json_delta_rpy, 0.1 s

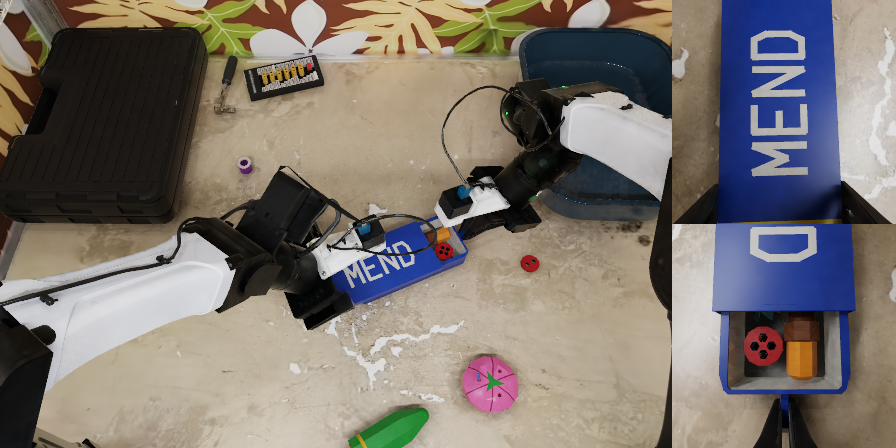R 375 -138 23, -21 46 -86, 91 42 0, 5. L 284 59 45, 22 -44 -87, -91 -41 -2, 81. Camera 18 24 703, 47 5 -88, 3 -100 -4

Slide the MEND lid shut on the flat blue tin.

{"right": {"grip": 0.00}, "left": {"position": {"x": 3.3, "y": -6.6, "z": 0.0}, "grip": 0.76}}
